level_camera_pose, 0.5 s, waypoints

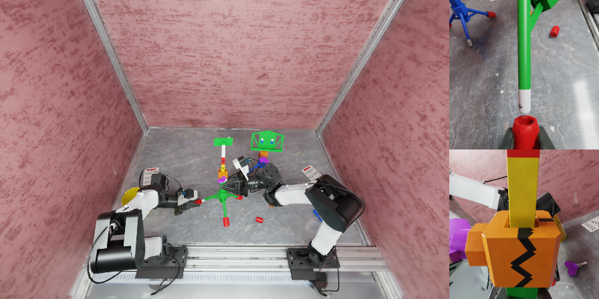R 11 643 341, -99 -5 -13, -14 49 86, 20. L -102 765 318, 87 47 15, 12 11 -99, 20. Camera 863, 2 78 63, 100 -3 0
R503661335401495487486549586020 L474691330587547515512511401020

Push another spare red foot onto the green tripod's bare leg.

R503661336401495488487549586001 L474691330587547516512512401000
